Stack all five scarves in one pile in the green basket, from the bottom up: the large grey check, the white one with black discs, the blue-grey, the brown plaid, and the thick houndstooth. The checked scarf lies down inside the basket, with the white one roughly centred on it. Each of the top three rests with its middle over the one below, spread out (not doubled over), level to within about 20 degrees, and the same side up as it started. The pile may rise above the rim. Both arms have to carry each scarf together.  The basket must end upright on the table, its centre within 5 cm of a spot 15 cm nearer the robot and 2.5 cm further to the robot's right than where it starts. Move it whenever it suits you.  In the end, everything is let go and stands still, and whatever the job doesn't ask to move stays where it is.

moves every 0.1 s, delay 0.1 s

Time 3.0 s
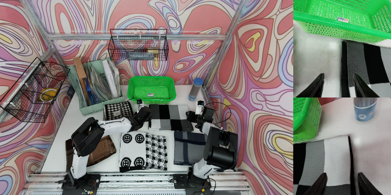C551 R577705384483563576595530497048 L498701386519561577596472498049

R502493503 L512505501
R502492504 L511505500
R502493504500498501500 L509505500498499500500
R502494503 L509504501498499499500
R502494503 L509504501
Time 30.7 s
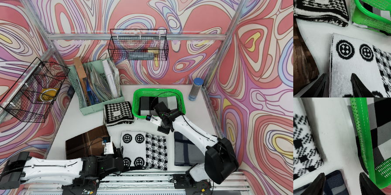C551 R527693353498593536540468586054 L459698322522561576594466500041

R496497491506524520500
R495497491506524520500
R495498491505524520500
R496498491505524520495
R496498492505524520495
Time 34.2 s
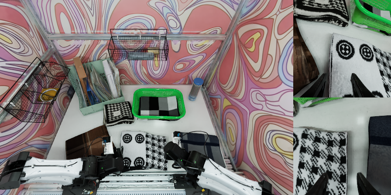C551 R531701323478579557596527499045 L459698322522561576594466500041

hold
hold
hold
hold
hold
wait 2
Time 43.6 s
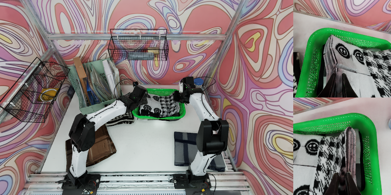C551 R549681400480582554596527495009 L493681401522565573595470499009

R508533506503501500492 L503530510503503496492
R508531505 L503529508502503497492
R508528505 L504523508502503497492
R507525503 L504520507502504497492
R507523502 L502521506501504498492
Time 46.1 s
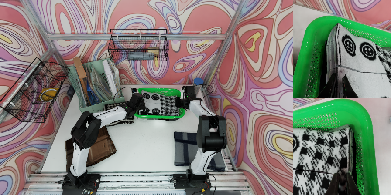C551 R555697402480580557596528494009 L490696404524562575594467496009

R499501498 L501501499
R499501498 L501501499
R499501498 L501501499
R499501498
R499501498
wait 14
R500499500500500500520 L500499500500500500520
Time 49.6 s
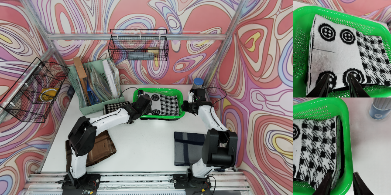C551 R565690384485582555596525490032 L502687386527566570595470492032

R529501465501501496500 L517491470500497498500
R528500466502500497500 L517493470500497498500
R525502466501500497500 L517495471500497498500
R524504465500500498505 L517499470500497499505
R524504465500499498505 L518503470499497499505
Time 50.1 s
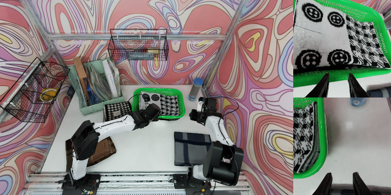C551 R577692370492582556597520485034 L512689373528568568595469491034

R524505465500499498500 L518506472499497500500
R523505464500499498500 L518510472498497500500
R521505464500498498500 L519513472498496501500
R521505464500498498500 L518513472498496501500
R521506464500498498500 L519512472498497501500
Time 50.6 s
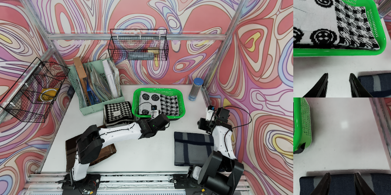C551 R589694356497583556597516481036 L522693359530569566595469490036

R520506464500498498500 L518512471499497501500
R518506465500497498500 L518511473499497501500
R518506465501497498506 L518511472499497501506
R518506465501497499506 L519511472498497501506
R517506466501497499500 L517511472498496501500
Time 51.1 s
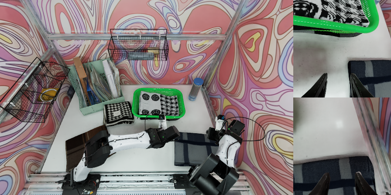C551 R601698341503583556596512476041 L533698346531571563594469489041

R516506467501496499500 L517510472498497502500
R513506470501495499500 L514509474499497502500
R510506473501495500500 L511508478499497503500
R506507479500495501500 L507507483499496503500
R500505487501495502500 L501505491500496503500
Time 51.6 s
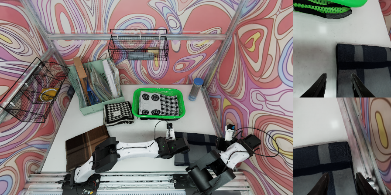C551 R610700329508583555596508475041 L542701334532573561594468488041

R499503490501496502500 L499504493500496503500
R500502491502497502500 L498504495500497503500
R501503491502498503500 L500503495501497502500
R500502492502498503500 L499504495501497502500
R499501494502498503500 L500504494501497502500
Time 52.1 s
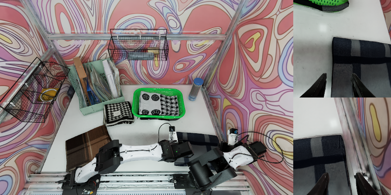C551 R613701325508583555597506476042 L544702331531574560594469490041

R500500494502499503500 L500504494501498502500
R501500494502499503500 L500503495501498502500
R501500494502499503500 L499503496501498503500
R499498497502499503500 L498502499501497503500
R498496500502499503500 L496501500501497502500
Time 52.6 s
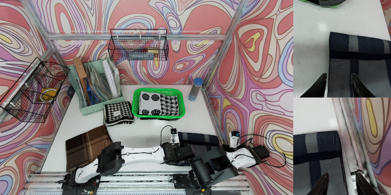C551 R614702322509583554597505476042 L547703328531574560594469490041

R497496502503499503500 L494502502501497503500
R498495502503499503500 L494501502501498502500
R498495502503499503500 L494501502501498502500
R498496502503500503500 L495501502501498502500
R499496502 L495501502501498502500
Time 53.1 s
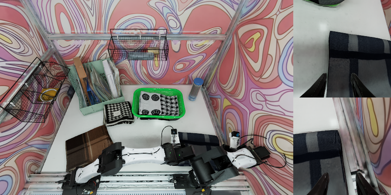C551 R614702322507583555597507477042 L546703328530574560595469491041

R499496501 L496501502
R500497501 L498500501
hold
hold
hold
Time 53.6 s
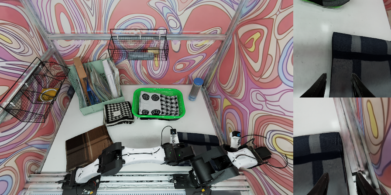C551 R614701322506582557597509477042 L545703328528574561595471492041

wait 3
R499513498 L502511501500501500500
R498525497499502500500 L504522501500502500500
R496539495 L506534501
R496545495499503500500 L505543500500504501500
R500539496500503498500 L504541500500504501500
R504531498500502496500 L503534499500504500500
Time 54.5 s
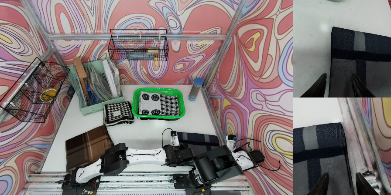C551 R610714321503583556596512476042 L546714329528574561595472491041

R507517499500502495484 L505520498500503499484
R506510499500502496484 L504514498500503499484
R504508496498502497477 L499515497499503502477
R501509495497502499485 L496516497499503504485
R498510494497502500480 L496517497498503504480
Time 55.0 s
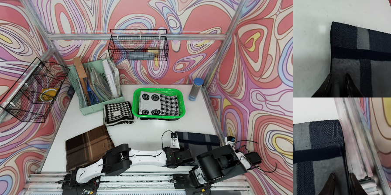C551 R614715322510580559597506476013 L548715329531571563594469490013

R492511494497502503487 L497517495497503503487
R491510495497501504489 L498518495496503503491
R491508495497501504489 L497517495496503503491
R491508495497501505489 L498517495496503502491
R491507495497501505490 L497515495497503502491
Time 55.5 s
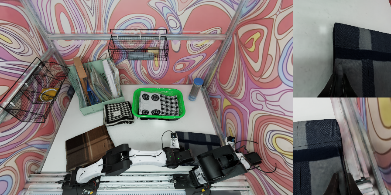C551 R615716322511580559597504476011 L548716330530571563594469490009

R491507496497501505490 L497514495497503503491
R490499496498501505490 L499504494497502503492
R489491497498501505490 L500496494496502503492
R487482498498501505490 L503487494496502503492
R485473500499501504490 L506479494496501502492
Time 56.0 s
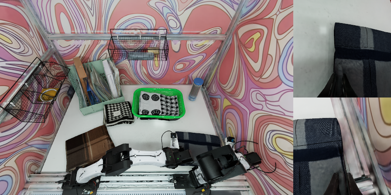C551 R613716320511583555596504474011 L547716329529572563595472488009

R486466503501500503490 L511471495497501499492
R485463505503499503490 L515463496498500496492
R488472507503499503490 L515465498499499493492
R492481507503499502490 L514468499500499492492
R496487507504499502491 L514473499501499491492
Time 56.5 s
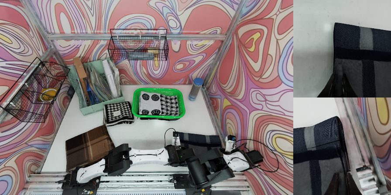C551 R610708319511584554596506472010 L547714329525577559597479487009

R497488507504499501491 L514474500501498491492
R498488507504498501491 L514473500501498490492
R498488507504498501491 L514474500501498490492
R499489507504498500491 L514476500501498490492
R500491507504498499491 L513478500501498491492
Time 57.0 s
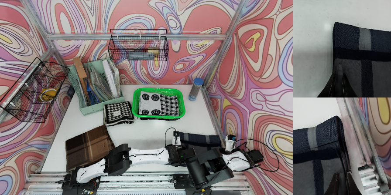C551 R609707319509584554596508472009 L548712329525576559597478488009

R500494506504499499491 L510482500501499492492
R500496505503499499491 L506488499501499495492
R501498503 L502493500501500497492
R501499502 L501494500
R502499502 L500494500
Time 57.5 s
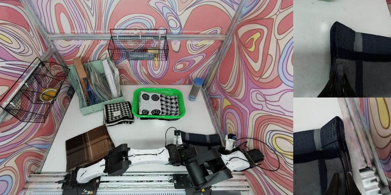C551 R609706321508583556596508474009 L551708329530574560595471489009

R502499501 L498498500
R502499501 L494503501500500503492
R503499501 L491506501500500505492
R503499501 L491506501500500505492
R503499501 L492506501500500505492
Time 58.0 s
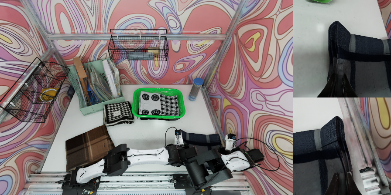C551 R609706321508582556596509474009 L552707328532573561594468489009

R503499501 L493504501500500504492
R503500501 L494503501499500504492
R503500501 L495503501500500503492
R503500500 L497502501
R503500500
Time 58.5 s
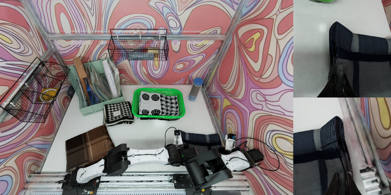C551 R608706321508582556596509474009 L551707328530574560595470489009

R503500500
R503499500
R503500500
R502500500
hold
R500485504 L502485503
R498471507 L504470507
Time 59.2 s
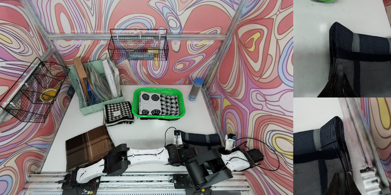C551 R608706321507582556596509474009 L550707328529574560595471489009

R498448509 L506449508499500495492
R500431508500501496491 L505440506499501491492
R502423504499502494492 L498441505497501488492
R502422500498502493492 L496431502496501484492
R501424498498502493492 L498418500496502478492
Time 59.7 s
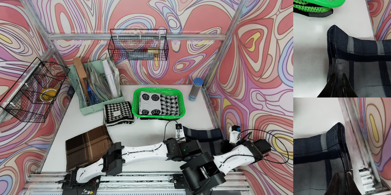C551 R607683325507582557596509475009 L552688332537571560592461490009

R500425497497501493492 L500413498496502475492
R491442507497501495492 L493434508497501481492
R485460518497501497492 L488456517497501487492
R481476523497502499492 L484474523497501493492
R484484525498504498492 L481486529498501498492
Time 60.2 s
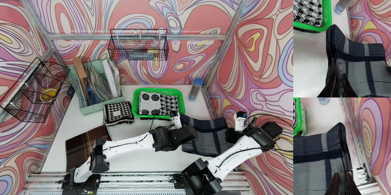C551 R600662331505582557598508480009 L548664336550564559582444492009

R488486528499506495492 L480488531500501500492
R490489531499506494492 L477488533501501501492
R500489522500507493492 L482486526
R503489523501508492492 L481485529503500500492
R501488527502508492492 L479484532503500500492
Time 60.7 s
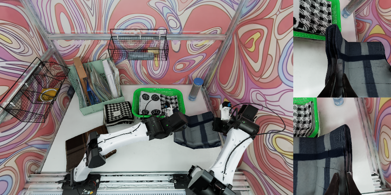C551 R590662341500584554597512480009 L540664346547568556585447493009

R494487535502506492492 L474486537503500502492
R500486528503506491492 L479486531503499501492
R503485528504507491492 L478485533504499500492
R500486530504507492492 L478485534504499500492
R494485537504506492492 L474484539504499501492
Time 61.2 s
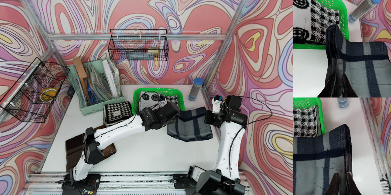C551 R582663352499585552597513481009 L532665357543571556588453493009

R499485531505505492492 L479483532505498500492
R500484530505506492492 L478482533505498498492
R498484531505506492492 L479480534505499497492
R493484538505505491492 L475480540505499496492
R497484532506505492492 L480481534505499496492
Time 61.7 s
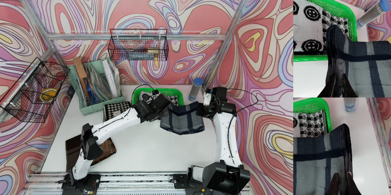C551 R573663364497586551597514482009 L523665368539573556590457494009

R499484532506506492492 L480482534505499495492
R497483533506505492492 L480482535505499494492
R492483539506504491492 L477482540506499493492
R496484532506504491492 L482481533506499493492
R498484532507505491492 L483479534506499493492
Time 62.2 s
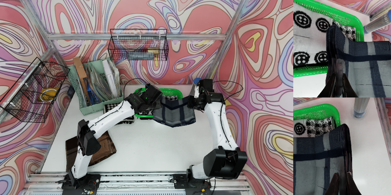C551 R565664376497586550598513482009 L513667380538574555590457496009

R496483534507505492492 L483477536507499492492
R491482541507504492492 L480477541507499491492
R497484534506504492492 L484478535507499492492
R498485533506505492492 L484480535507500493492
R496484534506505492492 L485480536507501493492
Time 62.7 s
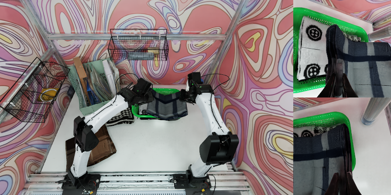C551 R558664387497587550598513483009 L504666390539573556589455498009

R491483540507504492492 L482481542507501493492
R496484533507504492492 L487483536506500493492
R502497529507505492492 L489500533505501497492
R505506526507505492492 L492519529504501501492
R503512528507504492492 L491528531504501502492
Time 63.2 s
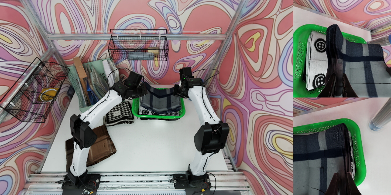C551 R550666397497587550598513483009 L497663400541571558587452497009

R507524525507504492492 L491539527504500505492
R512532519507504492492 L494544521504500507492
R517534515508505492492 L498546517505501508492
R517515516510504492492 L501531516506500505492
R517507518512504492492 L500530517508499505492
